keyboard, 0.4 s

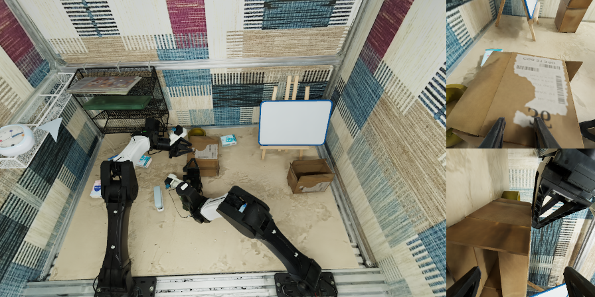R -148 825 544, -1 10 100, -1 -100 10, 92. L -176 807 645, 90 40 14, 16 -1 -99, 29. Camera 901, -2 79 62, 100 3 0

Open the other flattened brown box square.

-
